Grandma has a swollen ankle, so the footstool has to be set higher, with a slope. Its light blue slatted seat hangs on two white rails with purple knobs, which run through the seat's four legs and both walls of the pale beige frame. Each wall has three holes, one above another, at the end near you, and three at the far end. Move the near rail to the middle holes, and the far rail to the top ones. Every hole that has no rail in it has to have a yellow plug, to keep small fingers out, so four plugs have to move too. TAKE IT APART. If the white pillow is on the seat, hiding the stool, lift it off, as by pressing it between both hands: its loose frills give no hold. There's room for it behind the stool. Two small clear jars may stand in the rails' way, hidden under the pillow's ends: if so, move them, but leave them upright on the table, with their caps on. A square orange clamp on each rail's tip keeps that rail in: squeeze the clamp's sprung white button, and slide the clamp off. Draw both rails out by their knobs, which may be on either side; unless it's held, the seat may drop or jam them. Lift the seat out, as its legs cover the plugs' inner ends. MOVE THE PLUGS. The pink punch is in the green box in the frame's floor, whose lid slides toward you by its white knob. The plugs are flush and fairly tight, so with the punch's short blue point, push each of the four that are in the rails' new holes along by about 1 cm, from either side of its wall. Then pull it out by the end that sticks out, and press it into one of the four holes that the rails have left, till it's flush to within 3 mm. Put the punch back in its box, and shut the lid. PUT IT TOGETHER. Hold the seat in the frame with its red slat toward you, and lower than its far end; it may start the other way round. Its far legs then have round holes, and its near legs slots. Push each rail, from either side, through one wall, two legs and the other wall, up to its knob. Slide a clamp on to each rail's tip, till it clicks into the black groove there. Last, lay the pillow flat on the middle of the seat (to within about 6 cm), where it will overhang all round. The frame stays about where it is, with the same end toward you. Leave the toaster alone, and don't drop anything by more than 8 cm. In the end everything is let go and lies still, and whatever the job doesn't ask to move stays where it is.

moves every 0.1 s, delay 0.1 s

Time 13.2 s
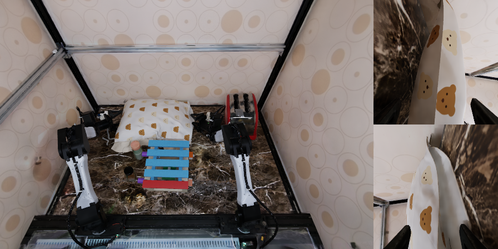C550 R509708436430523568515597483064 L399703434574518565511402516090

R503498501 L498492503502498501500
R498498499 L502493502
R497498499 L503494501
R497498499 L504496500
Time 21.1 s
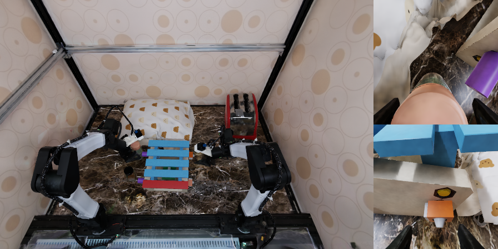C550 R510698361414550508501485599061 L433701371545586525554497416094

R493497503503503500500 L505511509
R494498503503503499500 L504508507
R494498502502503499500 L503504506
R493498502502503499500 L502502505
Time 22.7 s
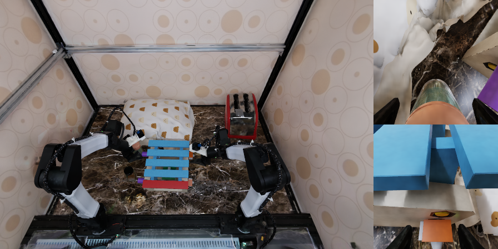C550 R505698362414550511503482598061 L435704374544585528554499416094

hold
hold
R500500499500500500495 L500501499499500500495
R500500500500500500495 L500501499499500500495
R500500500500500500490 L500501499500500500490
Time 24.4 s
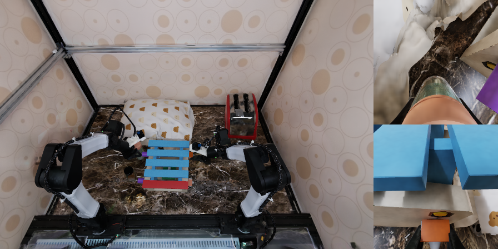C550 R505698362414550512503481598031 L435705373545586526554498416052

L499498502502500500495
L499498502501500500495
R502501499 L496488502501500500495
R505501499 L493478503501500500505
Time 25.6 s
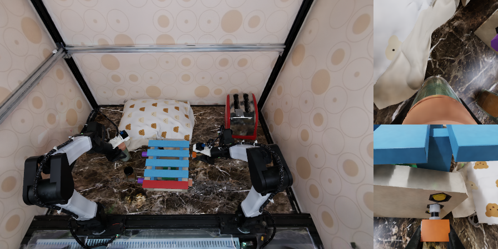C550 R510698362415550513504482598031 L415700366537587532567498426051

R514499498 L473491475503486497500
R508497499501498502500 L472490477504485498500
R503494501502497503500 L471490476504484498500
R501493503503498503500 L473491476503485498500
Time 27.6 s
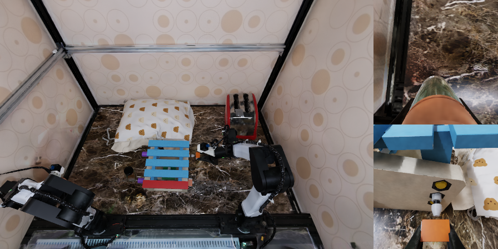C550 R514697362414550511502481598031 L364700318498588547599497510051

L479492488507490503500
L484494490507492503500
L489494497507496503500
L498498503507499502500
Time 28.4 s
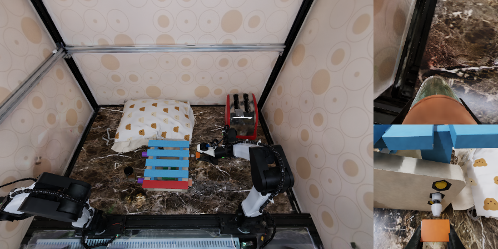C550 R514697362414550511502481598031 L359703310491588546597497525051

L500495509507501504500
L499497509507501503500
L499500509507501502500
L499498509507501502500
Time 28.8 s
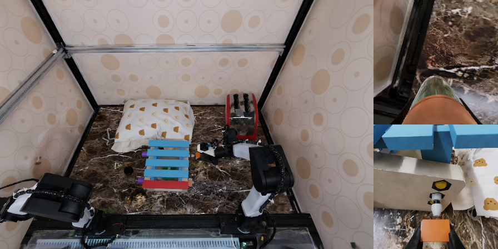C550 R514697362414550511502481598031 L360704310490588546597498524051

L498496509507501502500
L499495509507501501500
L499495508507501501500
L500495508506501500500
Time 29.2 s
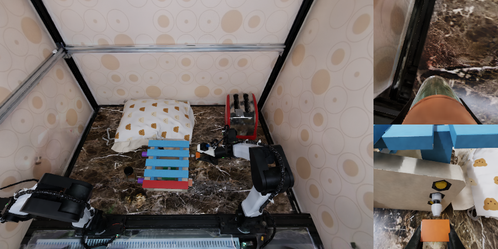C550 R514697362414550511502481598031 L359705310489588546597500524051

L501495508506501500500
L501495507506501500500
L500496506505501500500
L500497503503501500500
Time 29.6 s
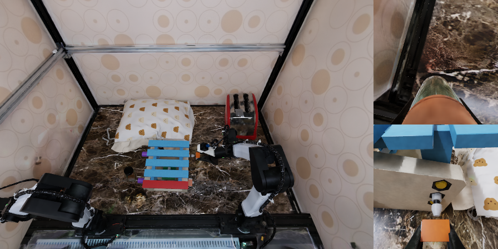C550 R514697362414550511502481598031 L359705311489586549597499524051

L500499501
hold
hold
hold
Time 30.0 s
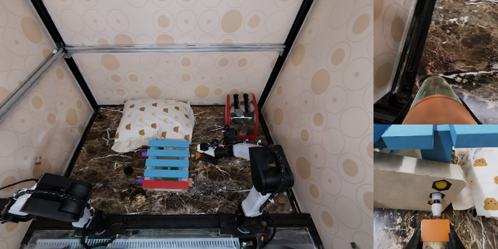C550 R514697362414550511502481598031 L359704312489585552597498523051

R509506496497500500500 L500500500499500500526
R517512491494500500500 L500500500499500500526
R517523482489500501500 L500500499499500500517
R510529473485498502500
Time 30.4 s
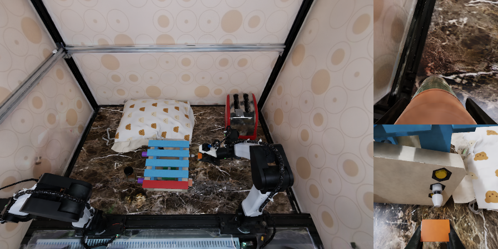C550 R516699361415551512504484599031 L359704312489584553597498523076

R502525472486497503500
R499519478490497504500
R499514486494498504500
R498513492497499504500 L501493494
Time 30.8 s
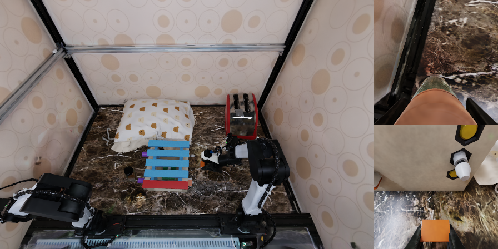C550 R520710354415553504503499600031 L359704312489584553597498523077

R497513496499499504500 L502486489
R497506499501499504500 L501471488
R497499502503499504500 L503461489
R497497502503499503500 L505470494
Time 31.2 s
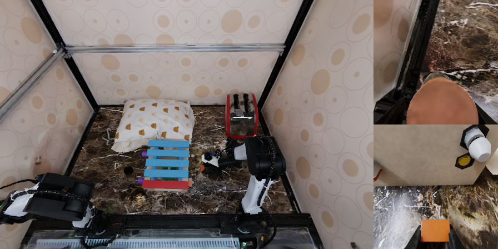C550 R520714352415552501503503600031 L359700310488585552597499524077

R498497501502499503500 L510470496
R498497501 L515469497500502495500
R498497500 L513460496500502496500
R498497500 L524467503501509498500
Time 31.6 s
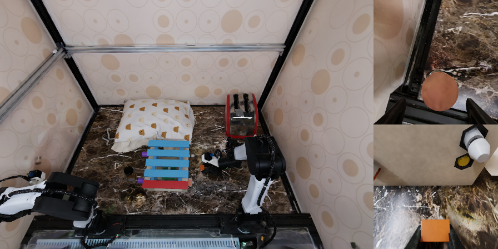C550 R520715353415552502503501600031 L358687309487585552597501523077

R498497500 L539481511502516496500
R498498500 L552497518502522494500
L554503522503525494500
L541506516503519495500
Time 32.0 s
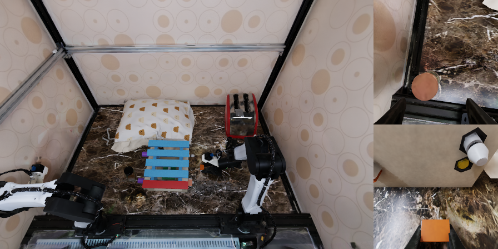C550 R520714353414550502502500600031 L366680311494585553600502509077

L540507515503518495500
L541508516503519495500
L534506514503516496500
L537506514503517496500
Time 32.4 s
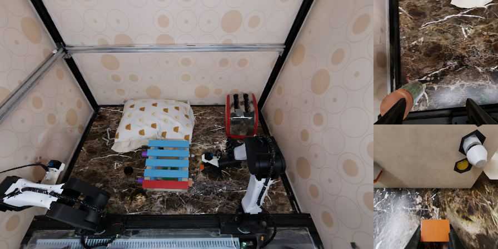C550 R519714353413550502502500600031 L377682317507584554599500488077

L539507516503518496500
L534507513503515496500
L535506513503515496500
L536506515503516495500
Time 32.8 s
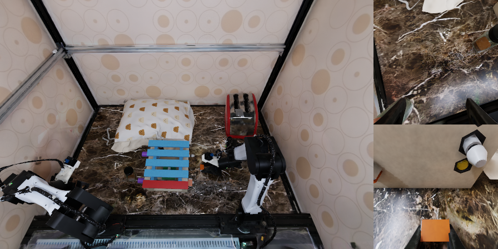C550 R519714353413550502502500600031 L387683321517583553595500469077

L531506513502514496500
L532507513502514495500
L533507515503514496500
L529507512502512496500
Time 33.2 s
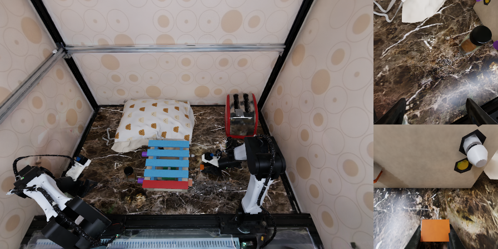C550 R519714353413550502502500600031 L394685325526582551589500455077

L530506514502513496500
L531506516502513496500
L527506513502511496500
L527507513501511496500
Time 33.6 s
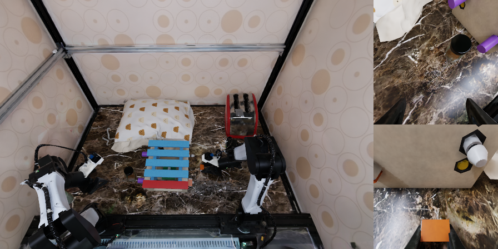C550 R519714353413550502502500600031 L406686330539580545576500435077

L525507514501510496500
L527507514501512497500
L523507512501510497500
L519506511501507497500
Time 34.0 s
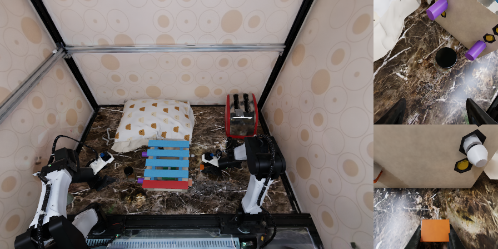C550 R519714353413550502502500600031 L415688334546579540566500425077

L517506509501507497500
L515505508501505497500
L513505506500504497500
L510504504500503497500
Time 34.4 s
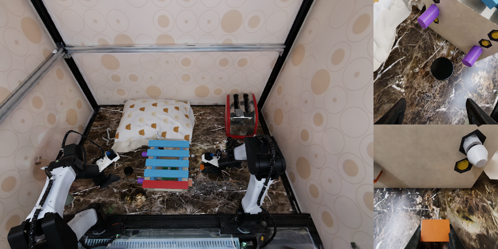C550 R519714353413550502502500600031 L419689336550578537559500419077

L509505503500503497500
L510505503500503497500
L512505503500504497500
L511504502499504498500
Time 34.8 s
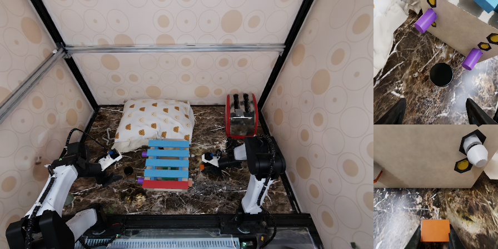C550 R519714353413550502502500600031 L421689338552578535556501417077

L508504501499502498500
L505503500
L503503500
L503503500
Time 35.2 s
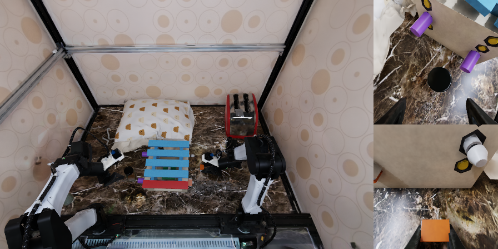C550 R519714353413550502502500600031 L423689338553578534553500415077

L503503499
L503503499
L502502499
hold
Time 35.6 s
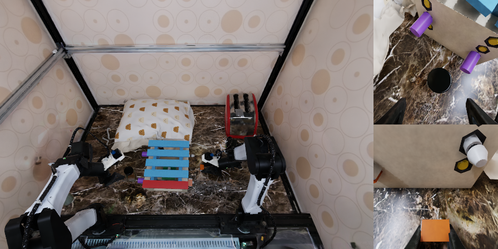C550 R519714353413550502502500600031 L423690338553578534554500416077

hold
hold
hold
R500500500500500499519 L503509500
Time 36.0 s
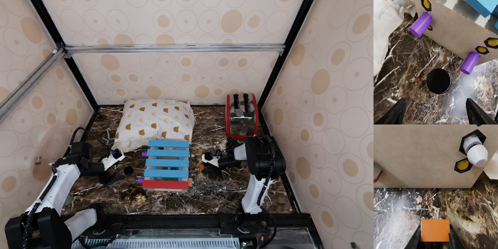C550 R519714353413550502502500600031 L424690338554577534554499416077

R500500500500500499519 L506518502
R500500500500500500512 L510529504
L510534508
L509532513503498501500
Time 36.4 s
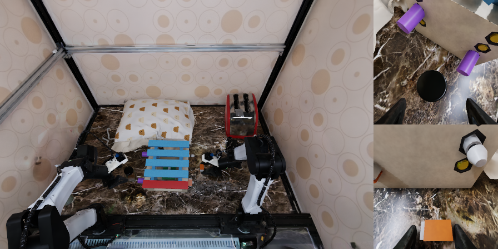C550 R519714353413550502502501600049 L427697337556577530552495415077

L506527517504498502500
R503490500 L504521520505497503500
R506481500 L502518520506497504500
R503471489505500499511 L499511517505497504500
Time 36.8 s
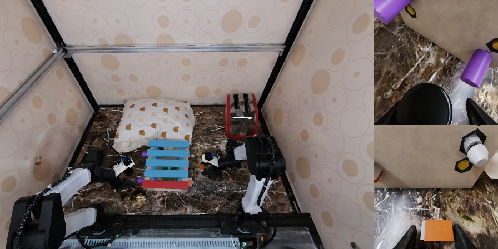C550 R519714352413550502502501600049 L431706338558576528551493414077

R500462482512500499511 L496505514505497504500
R499470482512500499506 L494500512504497504500
R494481475512500499500 L494500508503497504500
R489491473512500499500 L494501506502498504500
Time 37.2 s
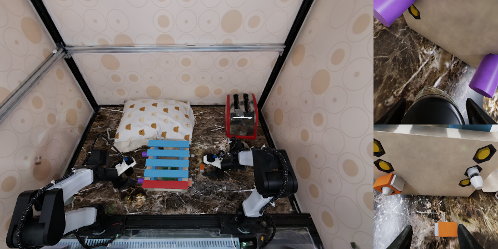C550 R520704348413549507503492600059 L432708340558576531552496415077

R488494471513500499500 L494501505502498504500
R489490481515500499500 L495501504501499503500
R491489492516501499500 L496501502
R492490494514501499500 L498500502
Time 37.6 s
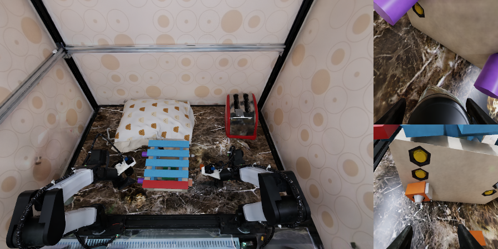C550 R517703335414549510502483598059 L431709341555577532553498415077

R493492495512502499500
R495493497510502500500
R496494500508502500500
R497494502507502500500
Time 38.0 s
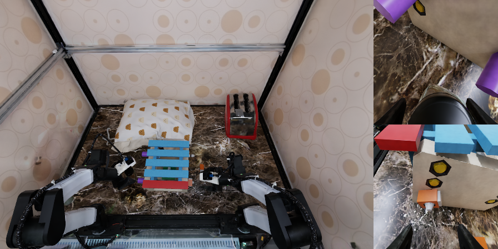C550 R515702331414549514502474597059 L431709341554577533553498415077

R496493501507501500500
R496493499508501500500
R495493497508501500500 L500498501
R496494500507501499500 L500498501
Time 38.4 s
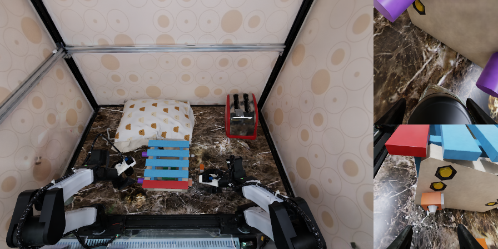C550 R514701329414548517502470596059 L431709341554577532553498415077

R497495503505501499500 L500498501
R499496506504502500500
R499496506504501500500
R499495505504501500500
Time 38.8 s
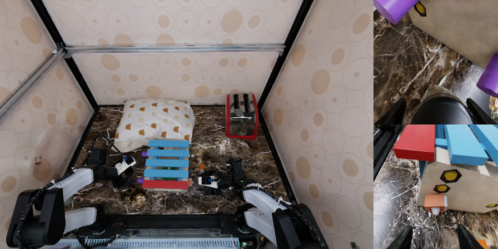C550 R514701328414548518502469595059 L431709342554577533553498415077

R499495505505501500500
R499495505504500500500
R499496504503500501500
R499498502
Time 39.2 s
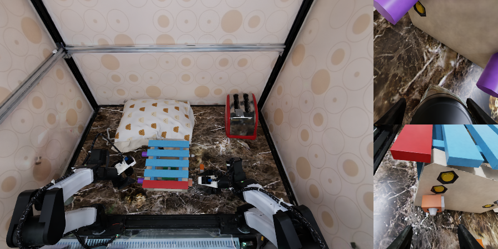C550 R514700329414548519503467594059 L431709342554577533553499415077

R499499501
hold
hold
hold
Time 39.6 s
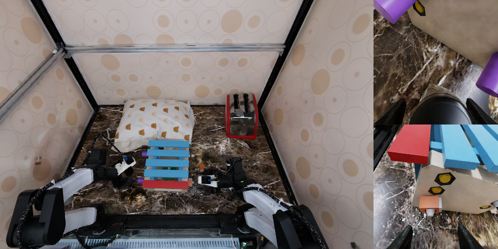C550 R514699330414547520503465594059 L431709341554577532553498415077

hold
R496509499502500499500 L501499500501500500495
R492516499506500499500 L501500500501500500495
R488516501506501500500 L501500500501500500490
R486508507507502500500 L501500500500500500490
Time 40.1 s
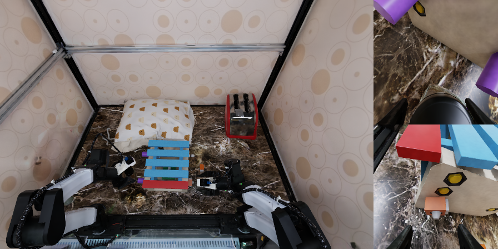C550 R512703328414548519500464593059 L431709342554577533553499415071

R484496513508503502500 L501500500500499500490
R482490515508503503500 L500500500500499500490
R483492513506504502500 L500501500500499500490
R484494510504504501500 L500502500500500500490
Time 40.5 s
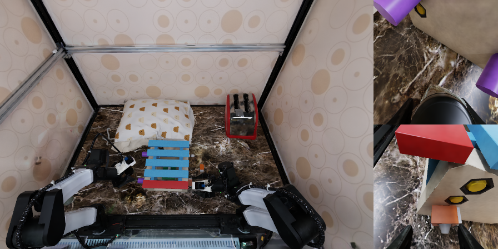C550 R507706328414548519499462593059 L431708342554577533553499415056

R488493509504503501500 L500491499500500500490
R494493509503503502500 L500481499499500500490
R497494509502503502500 L486477502499494500490
R498494508502502501500 L473476507500488500495
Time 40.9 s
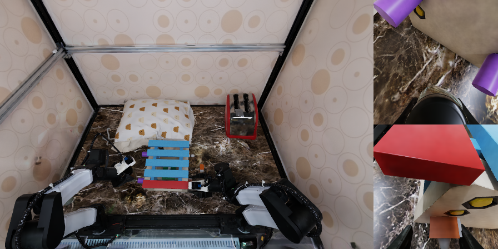C550 R504706328415548521500461592059 L431707341554577533553498415047

R498495507 L461485508500483500495
R498495506 L458492506499482500495
R498495506 L468495505499487500505
R498495505 L468494508501488500500
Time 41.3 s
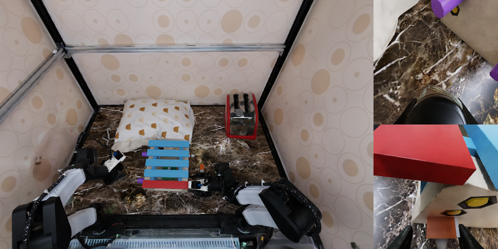C550 R504706329415548522502461592059 L419703343546578543569498428047

R499496503 L464494510501486500500
R499498501 L467495510501488500500
L466494511502487500500
L464494512502486501500
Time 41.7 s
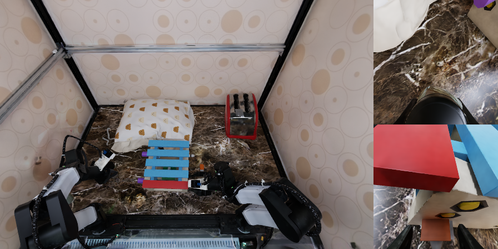C550 R504705330415547523502460592059 L408703345539578549581497441047

L466494512503487501500
L462493514503486501500
L458493515503484501500
L462494514503486501500
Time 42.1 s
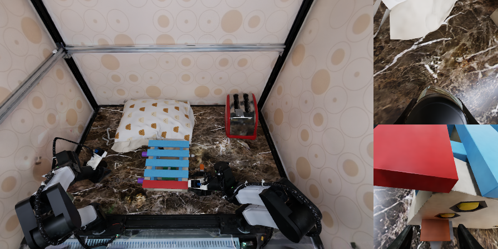C550 R504705330415547523502460591059 L398703346531578554589496454047

L460493514503485502500
L457494514502483502500
L460494513502484502500
L456494514502483503500
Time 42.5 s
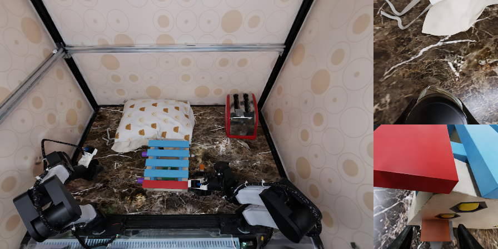C550 R504705330415547523502460591059 L389703349524577558594496466047

L453495514501481503500
L456495512501483503500
L452495513501482504500
L451494512501481504500
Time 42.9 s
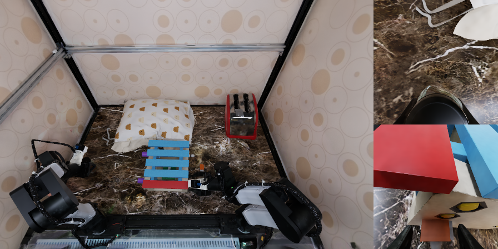C550 R504705330415547523502460591059 L377703351513577562599495485047

L455495512501483504500
L456496511501483504500
L460498510501485504500
L462499509501486504500
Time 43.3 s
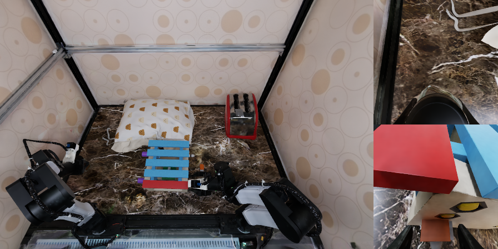C550 R504705330415547523502460591059 L368703353505578563600495498047

L467498508501488505500
L475500507501492505500
L480502506502495505500
L484504505502496504500
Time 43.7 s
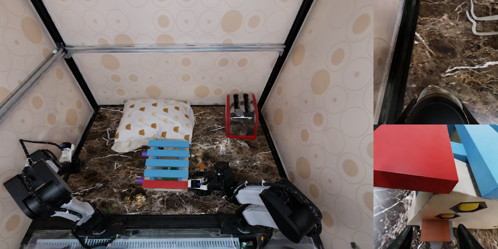C550 R504705330415547523502460591059 L362705355498578562599495509047

L486505503501497504500
L488507502501497504500
L490510500500498503500
L492512499500498503500
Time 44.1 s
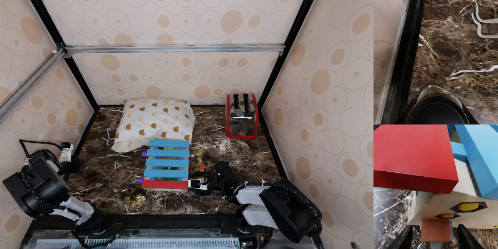C550 R504705330415547523502460591059 L360706356496577563599496510047

L492509499499498503500
L492505500500498503500
L491502501500498503500
L492502500500498503500
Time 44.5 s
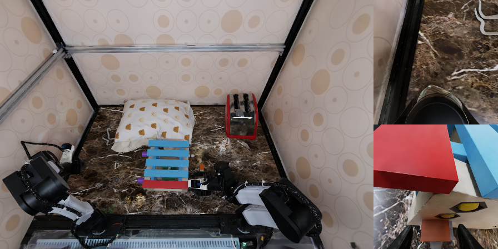C550 R504705330415547523502460591059 L360708356496577563599496511047

L493503500499498503500
L493502499499498503500
L494503499
L496502499
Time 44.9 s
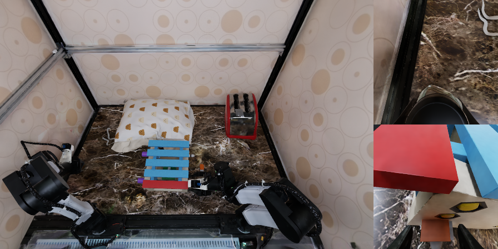C550 R504705330415547523502460591059 L359708356494577563599498511047

L498502499
L499501499
L500502498
L501502498
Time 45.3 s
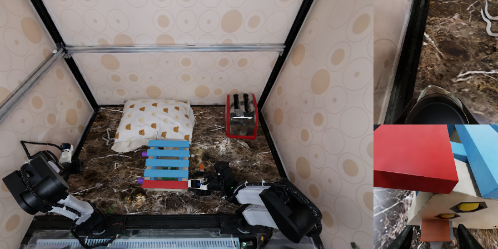C550 R504705330415547523502460591059 L357708356492577563599500512047

L501501498
L501502499
L501502499
L501502499
L501501499
L501501499
R500500500500500500495 L501501499500500499520
R500500500500500500495 L501501499500500499520
R500500500500500500490 L501501499500500499513
R500500500500500500490 L502501499
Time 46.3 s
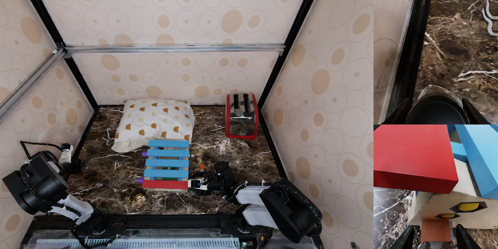C550 R504705330415547523502460591054 L357709356492577563599500513065

R500500500500500500490 L502501500
R500500500500500500490
R500500500500500500490
R500500500500500500490
